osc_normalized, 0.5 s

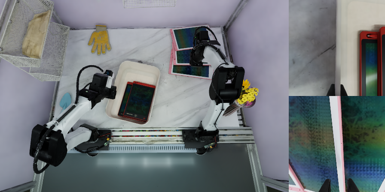R 445 -292 56, 23 -1 -97, -97 10 -23, 19. L 259 195 68, 42 -24 -87, -24 -96 15, 4. Camera -45 4 911, 30 1 -95, -1 -100 -1

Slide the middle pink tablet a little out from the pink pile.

[-0.002, -0.001, -0.163, -0.007, 0.003, 0.005, 0.59, 0.000, 0.000, 0.002, 0.000, 0.000, 0.000, 1.00]
